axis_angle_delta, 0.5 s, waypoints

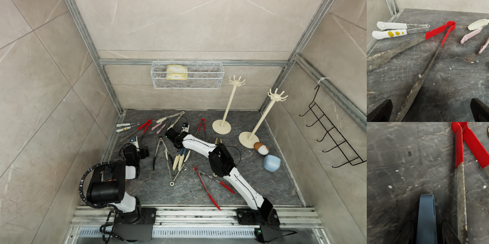R 461 40 17, 66 -31 -69, -27 -95 17, 37. L 361 356 60, 86 15 -49, 18 -98 0, 94. Camera -114 72 885, 64 0 -77, 1 -100 1

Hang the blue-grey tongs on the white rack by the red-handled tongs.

right position: -0.4 -0.2 2.9; rotation: 0.93 0.31 0.20 0.5; gripper: 0.0
left position: 0.0 0.0 0.0
